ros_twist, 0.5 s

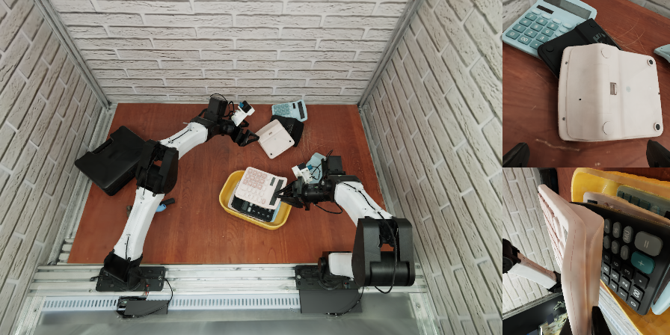R 226 -154 135, 11 90 -43, -19 -41 -89, 13. L 540 -69 64, 25 -82 -52, -89 -41 22, 93. Camera -122 -48 911, 50 -2 -86, -1 -100 2

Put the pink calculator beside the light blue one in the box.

right_twist: {linear: {x: -0.021, y: -0.025, z: -0.024}, angular: {x: 0.00, y: 0.05, z: 0.11}}
right_gripper: {position: 0.000}
left_twist: {linear: {x: 0.000, y: 0.005, z: 0.006}, angular: {x: 0.02, y: -0.01, z: -0.03}}
left_gripper: {position: 0.093}
